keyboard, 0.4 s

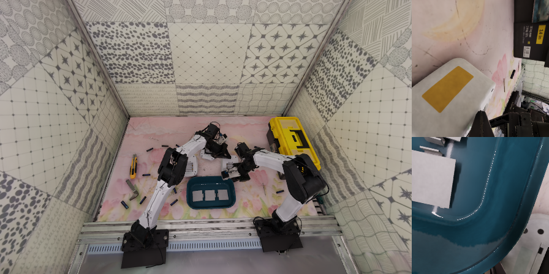R 174 876 373, -33 94 -10, -29 0 96, 17. L 152 838 493, 79 58 -20, 54 -81 -22, 0. Camera 902, 2 80 61, 100 -2 0

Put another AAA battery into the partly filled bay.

R> d1 f4 s2 k1
